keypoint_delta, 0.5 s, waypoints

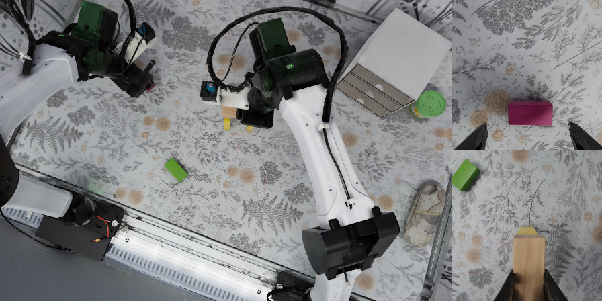R 34 633 187, -34 94 3, 10 0 100, 28. L -228 710 311, 24 94 24, 71 0 -70, 86. Camera 768, 0 99 15, 100 0 0

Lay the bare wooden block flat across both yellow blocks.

R499519499502500511500500488 L501527499496501502505500498
